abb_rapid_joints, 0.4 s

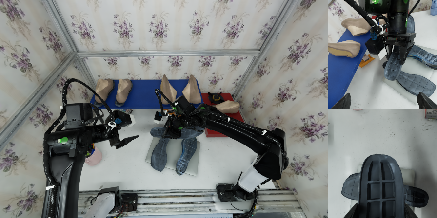R joints 44 100 89 -47 -20 -25, 263 47 208, 12 60 -79, 97 -23 -3, 52. L joints 3 60 78 -70 54 69, 211 178 351, 42 -78 -46, -89 -27 -36, 82. Camera -74 83 789, 64 -6 -76, -8 -100 1
T_ROB_R: MoveAbsJ [43.7,99.7,89.0,-47.5,-20.0,-24.6], vmax, fine, tool0;
T_ROB_R: g_MoveTo 52.4;
T_ROB_L: MoveAbsJ [2.8,59.9,78.2,-69.7,53.9,68.7], vmax, fine, tool0;
T_ROB_L: g_MoveTo 81.7;

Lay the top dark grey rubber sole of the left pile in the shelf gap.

T_ROB_R: MoveAbsJ [43.1,95.4,91.9,-40.1,-33.3,-45.3], vmax, fine, tool0;
T_ROB_R: g_MoveTo 11.2;
T_ROB_L: MoveAbsJ [1.6,59.7,79.9,-70.7,54.5,70.5], vmax, fine, tool0;
T_ROB_L: g_MoveTo 80.6;
